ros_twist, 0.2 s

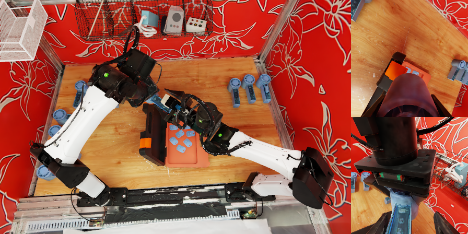R 274 40 308, 62 78 0, 72 -58 38, 60. L 315 97 289, 48 -15 -86, 43 -82 38, 58. Camera -103 5 888, 47 -1 -88, -3 -100 0

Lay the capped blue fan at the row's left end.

right_twist: {linear: {x: 0.033, y: 0.047, z: 0.002}, angular: {x: -0.42, y: 0.35, z: -0.20}}
right_gripper: {position: 0.060}
left_twist: {linear: {x: 0.003, y: 0.002, z: 0.001}, angular: {x: -0.02, y: -0.02, z: 0.02}}
left_gripper: {position: 0.018}
